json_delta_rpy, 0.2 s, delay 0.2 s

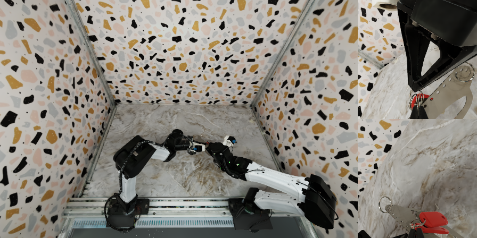R 277 -125 158, 86 13 -49, -31 -62 -72, 2. L 285 -88 146, 15 -97 -16, -76 -1 -65, 2. Camera -144 77 874, 64 -3 -76, -1 -100 3

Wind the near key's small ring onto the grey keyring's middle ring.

{"right": {"position": {"x": 1.3, "y": -0.5, "z": 0.0}, "rotation": {"roll": 1.9, "pitch": 5.2, "yaw": 4.7}, "grip": 0.00}, "left": {"grip": 0.00}}
